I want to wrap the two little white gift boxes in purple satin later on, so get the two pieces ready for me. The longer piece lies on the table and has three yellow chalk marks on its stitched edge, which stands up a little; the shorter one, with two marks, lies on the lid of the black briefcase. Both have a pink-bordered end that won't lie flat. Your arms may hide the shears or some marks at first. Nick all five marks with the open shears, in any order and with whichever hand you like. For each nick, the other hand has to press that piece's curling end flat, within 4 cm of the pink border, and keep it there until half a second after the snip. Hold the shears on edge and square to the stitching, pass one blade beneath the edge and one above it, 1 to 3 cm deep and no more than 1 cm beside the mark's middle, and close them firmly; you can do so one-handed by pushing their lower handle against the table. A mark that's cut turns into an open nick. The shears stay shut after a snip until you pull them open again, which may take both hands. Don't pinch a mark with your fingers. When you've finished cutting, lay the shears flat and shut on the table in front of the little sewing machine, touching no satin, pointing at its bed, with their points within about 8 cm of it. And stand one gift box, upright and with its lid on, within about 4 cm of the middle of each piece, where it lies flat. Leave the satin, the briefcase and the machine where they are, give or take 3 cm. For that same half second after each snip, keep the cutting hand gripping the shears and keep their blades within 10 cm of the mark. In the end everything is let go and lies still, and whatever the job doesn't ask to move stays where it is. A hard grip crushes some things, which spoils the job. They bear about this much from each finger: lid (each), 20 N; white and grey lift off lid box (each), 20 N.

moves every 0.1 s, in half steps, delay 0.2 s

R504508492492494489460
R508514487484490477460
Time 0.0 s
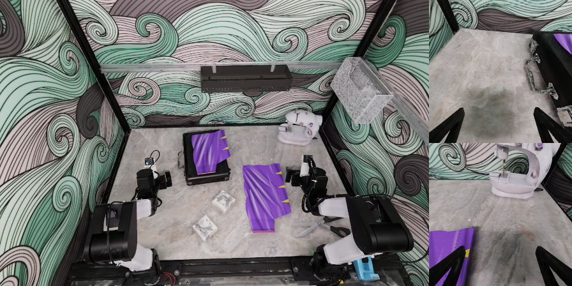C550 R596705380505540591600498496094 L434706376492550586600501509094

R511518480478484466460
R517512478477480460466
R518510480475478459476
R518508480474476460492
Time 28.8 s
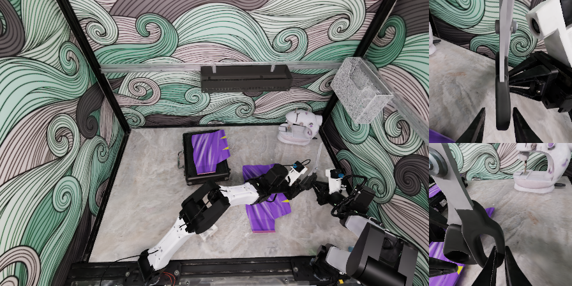C550 R604699359462535586593519533010 L592696352591534522530481406037

L498494501
L498496501
L498496501
L498496501
L500496500
L500496500
L500496500
hold
L498496501
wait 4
L500496500500498500464
L500496500500498500464
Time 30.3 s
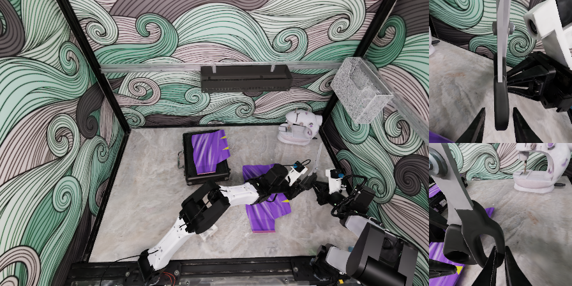C550 R604699359462535586593519533010 L592696352591534522529481406037

L498496501500498500485
L498498504500498500485
L498498504500498500485
L487492499494502516490
L476486497490506531490
L467480494485510545490
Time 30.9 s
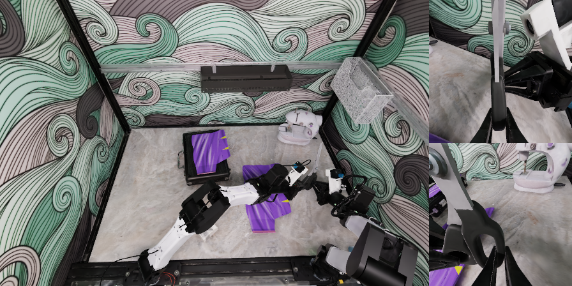C550 R604700359463535586593520532010 L593696351592534521528481406016

L459478495484512553490
L467486494488510538490
R495506496 L475496493492506523490
R494512495 L485506496495502511490
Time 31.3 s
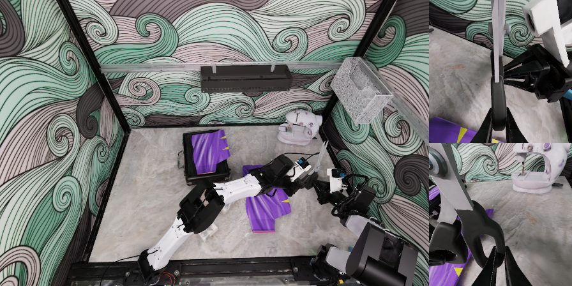C550 R604698359463533587593520532010 L589692351582555514528482406016

R494512495 L490506497495502506490
R495510496 L493506500496502505490
R497510495 L493506500
R498508497 L496504501
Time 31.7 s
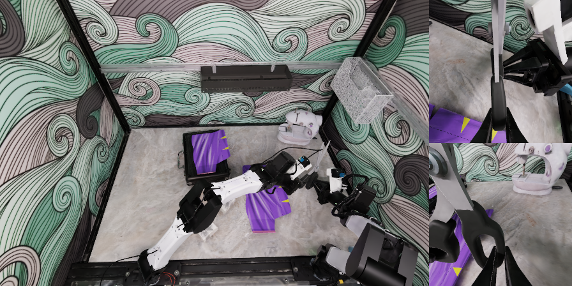C550 R604698359463534586593518532010 L588692351581558513528481406016

R498508497 L497504502
R498504497
R499504498
L501500504
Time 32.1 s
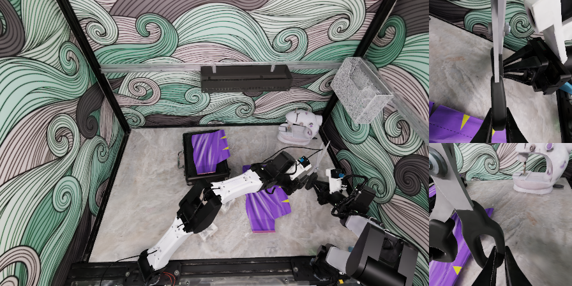C550 R604699359463535586593518533010 L588692350580559512529481406016

L501500504
L502500503
L502498503
L502498503
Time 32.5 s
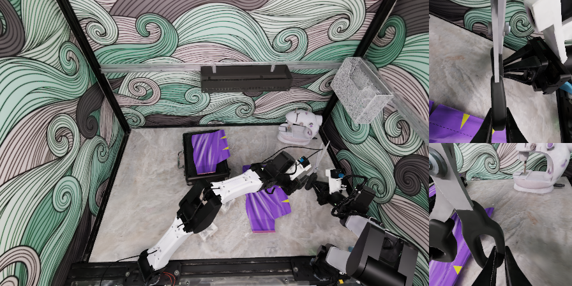C550 R604699359463535586593518533010 L587692350579560511528480406016

L502498503
L502498503
L504498502
L504500502
L504498502
L504500502
L504498502
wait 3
L503498500502500499521
L501498502502500499521
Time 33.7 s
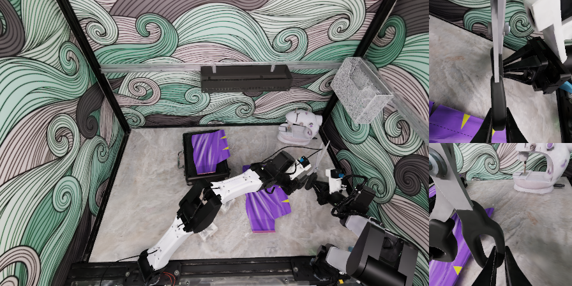C550 R604699359463535586593519533010 L587692350580559511528480406016

L501500502500498500518
R502492503 L496516491496498505500
R505488507 L496526483494498509500
R505488507 L494526485494498509500
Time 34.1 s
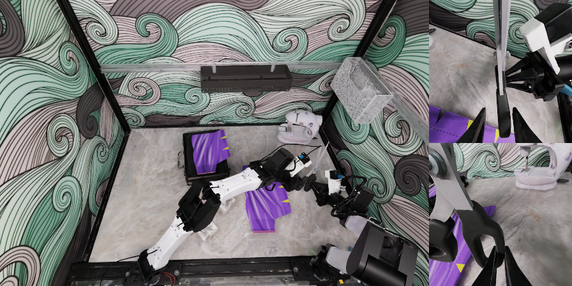C550 R603701358461536585592522533010 L588689353582555513527483405036

R506488505 L475514486494498509500
R506488505 L458502486494498509500
R506488505 L437478484495498506500
R505490507 L428436485
R532486514508510484491 L432418484493486497500
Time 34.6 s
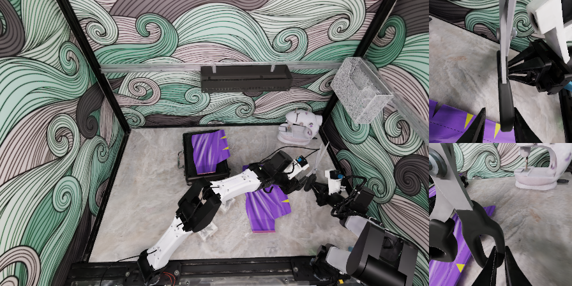C550 R603701358461536585592521533010 L585694351579560511528481406036

R562482522513520474491 L439424487486476500500
R585476530519526462491 L446454479476466505500
R600474534525528455491 L445486475471458511500
R606476535527528451491 L446508472469454515500
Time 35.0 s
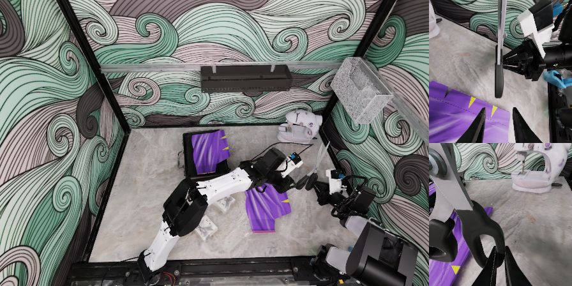C550 R608699359468535588595513529010 L576682348579559515534477409036

R608474534527526449491 L450508467469452515500
R606466532527526449491 L455506464472452512500
R608456531527526449491 L453506462474450511500
R603452527524528451491 L453510462475450513500
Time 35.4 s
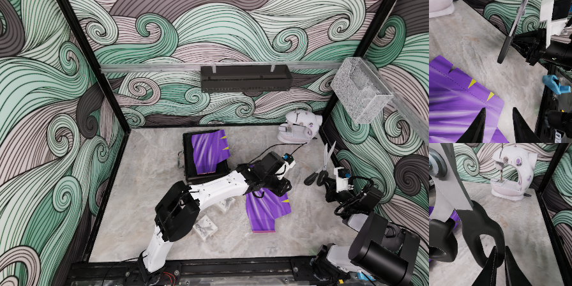C550 R621698363485530594598492518010 L570685344572567520553467422036

R598454524520528452491 L452514460476448512500
R581466521517526451491 L449518460478448511500
R569480517514524451491 L445520458478448511500
R550490511505510418491 L445518458480450509500
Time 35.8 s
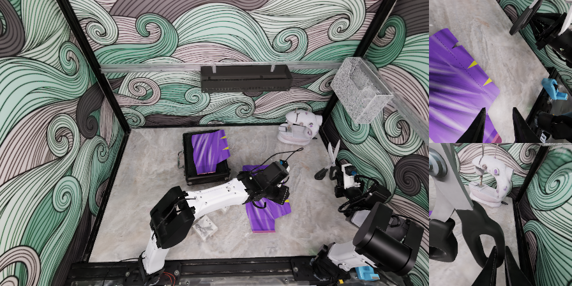C550 R634693367500522598595470507010 L565688336563574525569462439036

R536488506498498386491 L445518461481450508500
R524486503492488358491 L445522461483450510500
R518490502486484346491 L445526461483450510500
R516494501484482340491 L447532464484450509500
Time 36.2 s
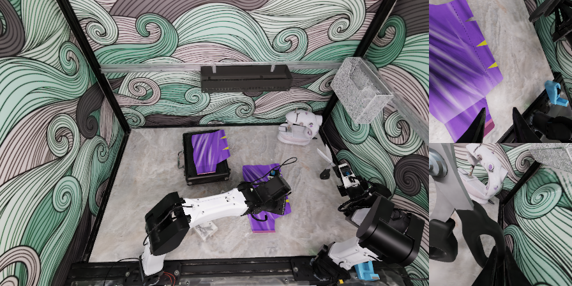C550 R638692368507519598579438507010 L561691330555578528580460455036

R516498501482480336491 L447538467484448509500
R514506502487490364491 L450540472487448509500
R512514504493498397491 L454538476490452507500
R511518505499506432491 L460530485495460506500
